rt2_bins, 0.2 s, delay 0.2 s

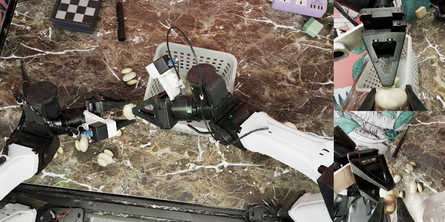R 241 57 172, 10 93 -35, 58 -34 -74, 17. L 238 87 164, 21 -96 -20, -80 -5 -60, 41. Camera -10 -7 883, 33 0 -94, -1 -100 -1

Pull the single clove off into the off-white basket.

0 129 113 134 127 126 127 255 129 129 127 122 130 125 255
